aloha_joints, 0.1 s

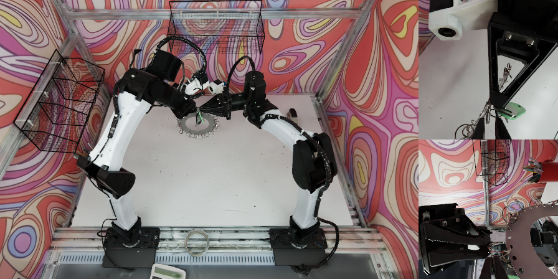R joints 25 108 87 21 -79 90, 346 34 343, -23 97 -1, -2 -1 -100, 2. L joints -29 104 133 -83 14 24, 335 69 358, 36 -47 -81, -83 -55 -5, 9. Camera -184 -1 937, 56 2 -83, 1 -100 -2
[-0.509, 1.821, 2.315, -1.454, 0.238, 0.427, 0.11, 0.429, 1.886, 1.510, 0.364, -1.376, 1.568, 0.02]

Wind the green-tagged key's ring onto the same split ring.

[-0.499, 1.818, 2.308, -1.473, 0.250, 0.434, 0.10, 0.429, 1.886, 1.510, 0.364, -1.376, 1.568, 0.00]
